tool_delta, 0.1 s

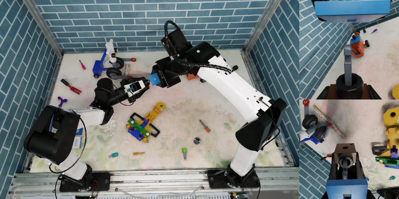R 18 578 440, -50 82 27, 42 51 -75, 43. L -32 654 470, 83 11 54, 42 52 -75, 48. Camera 833, -1 86 51, 100 1 0

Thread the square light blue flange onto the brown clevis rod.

R502497514501501500486 L500500500500500500486
